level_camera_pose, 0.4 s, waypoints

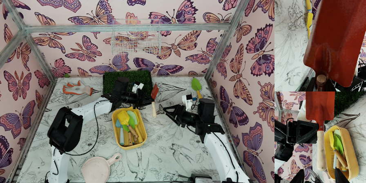R 143 670 413, -77 35 53, 41 91 -1, 44. L 73 697 497, 96 28 4, 28 -96 2, 16. Camera 888, 0 78 63, 100 0 0
R536667353423535553541591499044 L518674374596528504528404502016

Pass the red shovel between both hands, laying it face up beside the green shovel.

R523674363421533551540592503044 L518675374596528504528404502000
